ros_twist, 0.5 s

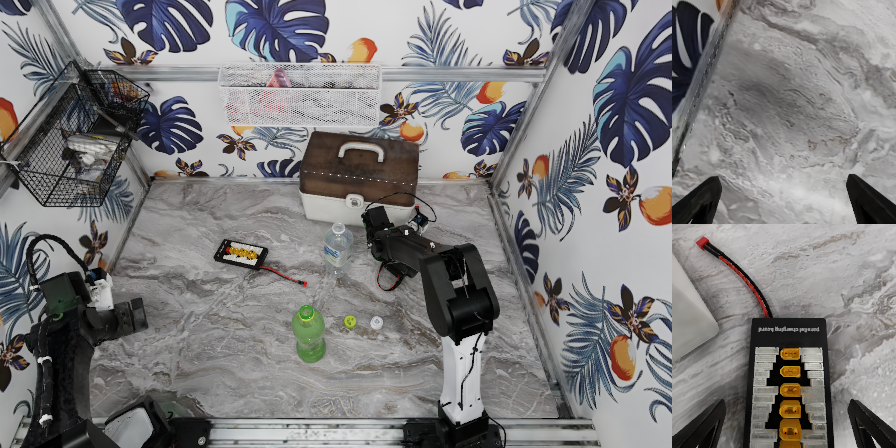R 448 -254 36, 45 -46 -77, -72 -70 0, 91. L 214 416 111, 46 17 -87, 34 -94 0, 92. Camera -122 -60 885, 62 0 -78, 0 -100 0

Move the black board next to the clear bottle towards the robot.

right_twist: {linear: {x: 0.001, y: -0.002, z: -0.023}, angular: {x: 0.00, y: 0.00, z: 0.00}}
right_gripper: {position: 0.092}
left_twist: {linear: {x: 0.000, y: 0.000, z: 0.000}, angular: {x: 0.00, y: 0.00, z: 0.00}}
left_gripper: {position: 0.092}
